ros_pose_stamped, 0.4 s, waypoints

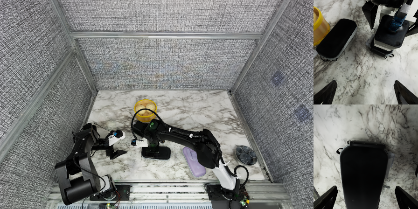R 211 87 67, 2 3 -100, 100 -6 2, 91. L 221 256 105, 26 -74 -62, -94 -34 1, 91. Camera -121 68 877, 64 -1 -77, 0 -100 0
right_pose: {position: {x: 0.2114, y: 0.0866, z: 0.0674}, orientation: {x: -0.728, y: -0.686, z: -0.016, w: 0.003}}
right_gripper: {position: 0.0912}
left_pose: {position: {x: 0.2210, y: 0.2560, z: 0.1051}, orientation: {x: 0.738, y: -0.516, z: 0.354, w: 0.253}}
left_gripper: {position: 0.0912}

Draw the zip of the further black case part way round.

right_pose: {position: {x: 0.2330, y: 0.0624, z: 0.0887}, orientation: {x: -0.567, y: -0.823, z: -0.013, w: 0.048}}
right_gripper: {position: 0.0883}
left_pose: {position: {x: 0.2208, y: 0.2560, z: 0.1050}, orientation: {x: 0.739, y: -0.516, z: 0.353, w: 0.253}}
left_gripper: {position: 0.0924}
